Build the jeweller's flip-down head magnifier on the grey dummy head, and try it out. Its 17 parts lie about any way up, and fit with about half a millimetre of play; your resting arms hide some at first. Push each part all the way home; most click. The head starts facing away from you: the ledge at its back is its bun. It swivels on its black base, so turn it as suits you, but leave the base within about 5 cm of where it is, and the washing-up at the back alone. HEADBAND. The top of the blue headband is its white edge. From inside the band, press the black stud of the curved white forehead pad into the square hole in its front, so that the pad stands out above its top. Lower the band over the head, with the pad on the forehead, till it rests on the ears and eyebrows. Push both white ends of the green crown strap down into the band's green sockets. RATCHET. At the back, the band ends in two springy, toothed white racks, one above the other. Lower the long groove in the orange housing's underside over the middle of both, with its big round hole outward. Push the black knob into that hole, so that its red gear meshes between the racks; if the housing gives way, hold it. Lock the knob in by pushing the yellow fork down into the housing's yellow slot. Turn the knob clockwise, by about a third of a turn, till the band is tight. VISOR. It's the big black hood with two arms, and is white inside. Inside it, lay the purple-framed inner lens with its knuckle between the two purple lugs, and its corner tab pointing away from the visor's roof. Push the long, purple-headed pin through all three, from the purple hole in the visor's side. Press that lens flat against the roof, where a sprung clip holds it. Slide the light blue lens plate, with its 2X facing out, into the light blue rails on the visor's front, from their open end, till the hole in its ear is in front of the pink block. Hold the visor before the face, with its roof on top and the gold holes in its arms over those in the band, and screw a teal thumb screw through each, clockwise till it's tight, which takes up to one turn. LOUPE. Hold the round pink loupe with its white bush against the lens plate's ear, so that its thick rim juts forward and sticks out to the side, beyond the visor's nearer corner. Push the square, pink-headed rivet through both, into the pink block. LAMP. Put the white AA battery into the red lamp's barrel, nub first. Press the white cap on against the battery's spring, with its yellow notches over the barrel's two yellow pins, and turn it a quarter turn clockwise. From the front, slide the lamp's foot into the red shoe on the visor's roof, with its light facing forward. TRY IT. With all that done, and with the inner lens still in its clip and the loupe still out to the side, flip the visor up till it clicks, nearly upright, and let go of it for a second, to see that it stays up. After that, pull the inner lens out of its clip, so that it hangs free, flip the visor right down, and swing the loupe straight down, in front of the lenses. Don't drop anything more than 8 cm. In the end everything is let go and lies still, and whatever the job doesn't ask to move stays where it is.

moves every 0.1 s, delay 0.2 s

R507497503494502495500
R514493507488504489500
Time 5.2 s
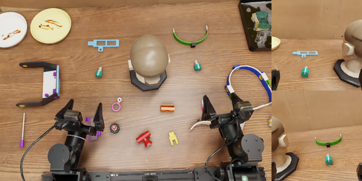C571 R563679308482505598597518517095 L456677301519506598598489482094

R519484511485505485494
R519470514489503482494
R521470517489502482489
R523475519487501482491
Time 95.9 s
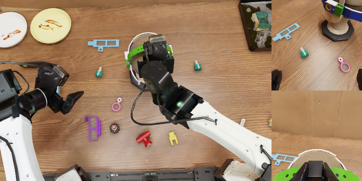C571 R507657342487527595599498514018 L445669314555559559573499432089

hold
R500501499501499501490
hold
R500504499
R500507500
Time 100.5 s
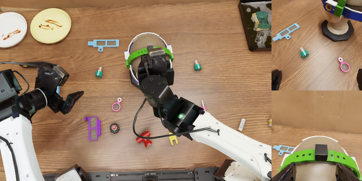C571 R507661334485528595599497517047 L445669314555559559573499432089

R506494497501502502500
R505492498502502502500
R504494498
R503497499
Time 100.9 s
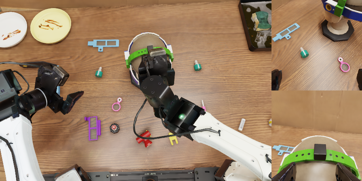C571 R508661334485528595599497516047 L445669314555559559573499432089

hold
hold
hold
hold
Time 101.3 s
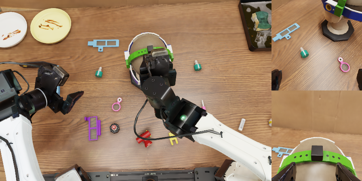C571 R509660333486527595599498515047 L445669314555559559573499432089

R510500499498499497500 L510501488501501502500
R520499499496499494500 L519502476502502504500
R527498498495498492500 L525503466503503505500
R520498501496497494500 L520503474502503505500
R523503504494496492500 L522511477496504505491
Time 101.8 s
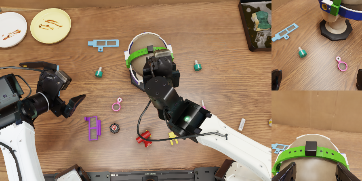C571 R513660332488530595599495514047 L448669309554559560573503431089

R529509506492495489500 L526518476490506506491
R534508507491494488500 L529521473488507507495
R534506505491492489500 L524519478488507509494
R533508503490491490500 L519519482487506510494
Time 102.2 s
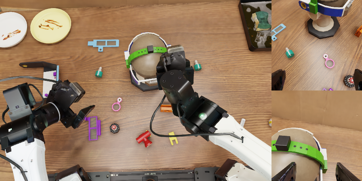C571 R524660333492537592598488514047 L457670301556562554567504426081

R531508502490491490500 L515518485486505511500
R530509500489490492500 L513515489487505512495
R530508498489489493500 L511510493488505513495
R528505498490489494500 L509505496490505513500
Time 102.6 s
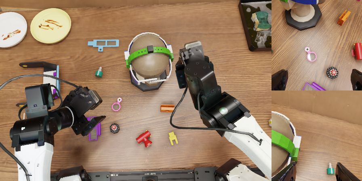C571 R539664334495549587596479518047 L466675295556573538558498418074

R527502495491488496500 L508504498492505513495
R527501494491487498500 L509504499492506514495
R526498494492487500500 L509503499493506514500
R525495493494486502500 L509503501494506515495
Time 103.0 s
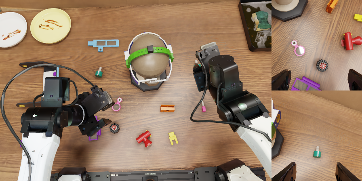C571 R553670331496562578594475524047 L471678292551583522550493414067

R524493491495486504500 L509502502494506515495
R523491491496485505500 L509502503495506515500
R522488491499485508500 L510502505496506516500
R522486491501485510500 L511502506497506516500
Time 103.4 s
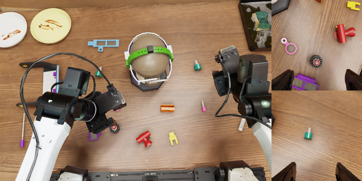C571 R567674327493572569593480530047 L476679291542591509542489410062

R521487490502485512500 L511502507498506516500
R522484494507485514500 L514503508498507517492
R525484498511485516500 L517503509499508518492
R519484500511486515500 L515503510500507516500
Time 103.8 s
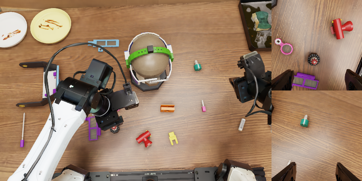C571 R579675321484575564593491534047 L481680291529596498534488407060

R504483504511487510500 L520506512501508518495
R494482508511488506500 L527507513502510520495
R494483508508491503500 L534511515503512520494
R497486508506494502500 L534514516504511520500
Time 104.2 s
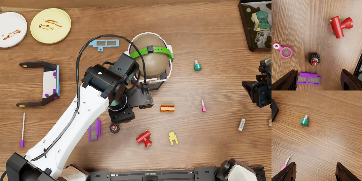C571 R587675318472570566592501538047 L487682292515599492526488404052

R499487507505496502500 L528512515506508517500
R500489507504497502500 L528514515507507515500
R500491505503497502500 L529515514507507513500
R500495503502498502500 L533518514506508513500
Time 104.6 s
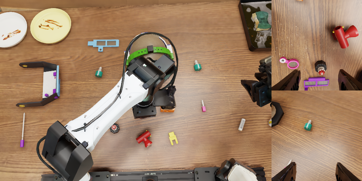C571 R586672319467566567590500544047 L501687296494599490513491401046

R500498501 L523514511505506511500
L522516512506505509500
L524517513506504508500
L529521513506505508500
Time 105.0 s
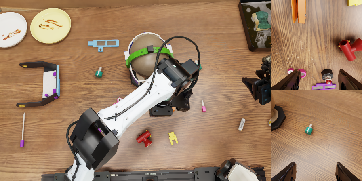C571 R585671320464564568589501546047 L511693299483598493505493400046

L522520509505504507500
L517518509505503506500
L514514511505502504500
L514514511505501504500
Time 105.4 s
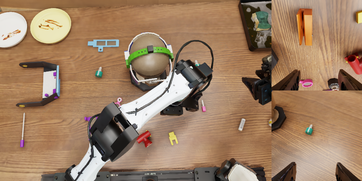C571 R585671320464564568589501546047 L519700302478597495501495400046

L512514508504501504500
L510513506503502504500
L508510505503502503500
L507508505503502503500
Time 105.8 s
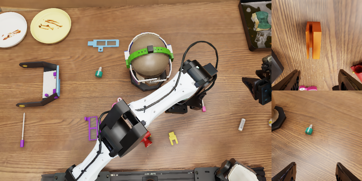C571 R586671320464564568589501546047 L523704305477597497501497400046

L507508505504502503500
L507508505504502503500
L507509504503502503500
L506507504503501503500
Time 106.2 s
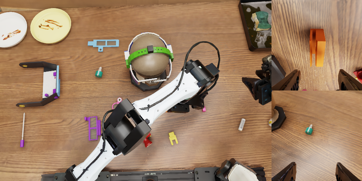C571 R586671320464564568589501546047 L525706306476597497500497400046

L504505502503501503500
L502503501503501503500
L501502501503501503500
L501502501503501503500
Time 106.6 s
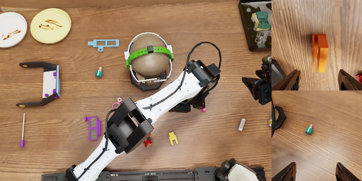C571 R586671320464564568589501546047 L527708306476597497500497400046

L501503501503501503500
L501503501503501503500
L500502501
hold
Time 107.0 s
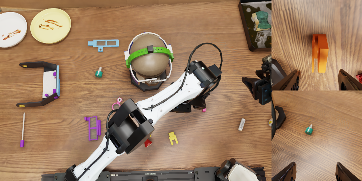C571 R586671320464564568589501546047 L527708306475597499500499400046

hold
hold
hold
hold
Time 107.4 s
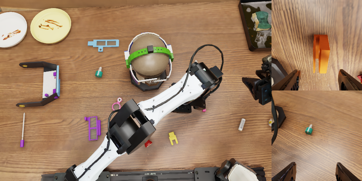C571 R586671320464564568589501546047 L527708307473596501499500400046

L498509499
L497516499499501500500
L494521497
L491518496
L492515497
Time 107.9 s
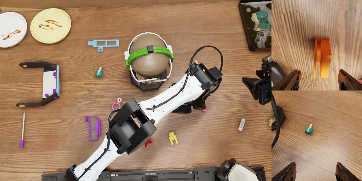C571 R586671320464564568589501546047 L527711307474596501499501400046

L492511498
L493509499
L493509498499502500500
L493508499
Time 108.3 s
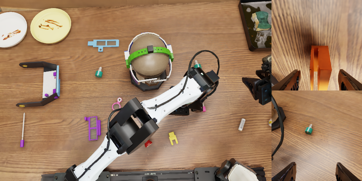C571 R586671320464564568589501546047 L526716306473596500499500400046

L492506499
L493502500
L494499500
L495497501
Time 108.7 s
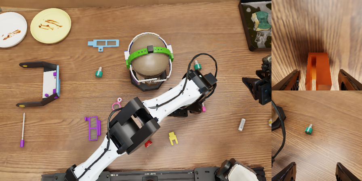C571 R586671320464564568589501546047 L526719306472596500499499400046

L495497501
L495497501
L495497501
L497495501
L500493502
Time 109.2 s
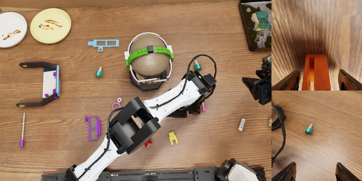C571 R586671320464564568589501546047 L525721305472596499498499400046

L501492502
L501493502
L500496501
hold
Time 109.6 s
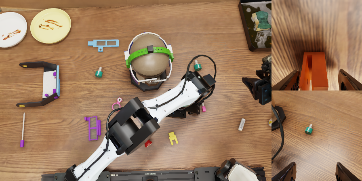C571 R586671320464564568589501546047 L525720305472596499497498400046

L499502500
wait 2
L498501502
L497502504
L497502504
L498502502
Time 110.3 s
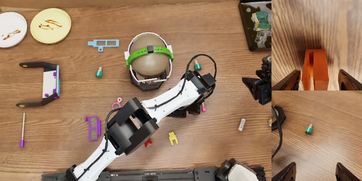C571 R586671320464564568589501546047 L525719305473596500497499400046

hold
hold
hold
L500501500500501501460
L500501500500500501460
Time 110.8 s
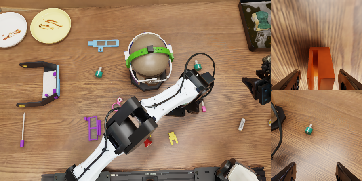C571 R586671320464564568589501546047 L524719306473596500497499400046

L500501500500500500477
L501501500500500500480
L501501499499500500480
L500501499499500500480
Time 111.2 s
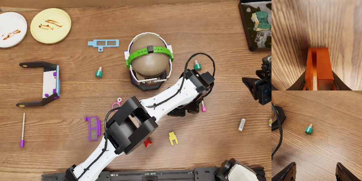C571 R586671320464564568589501546047 L524719306473596500497499400021

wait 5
L498486498
L495472497500499499490
L495458496501498497490
L501460501503498495490
L498456500504495489490
L492456495504492486490
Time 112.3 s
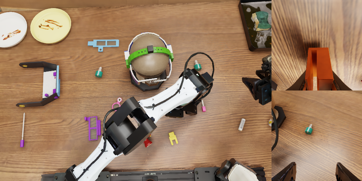C571 R586671320464564568589501546047 L521715304469595498497497400021

L485458490502491486490
L487462490502488483490
L489469489502486481490
L491475490501485479490
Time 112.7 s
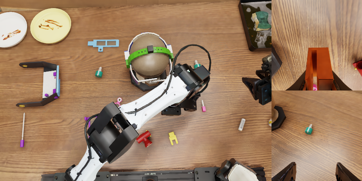C571 R586671320464564568589501546047 L518702303481598501502501400021

L494477491500485478490
L497479494500485478490
L499481494499486478490
L501483496499487477490
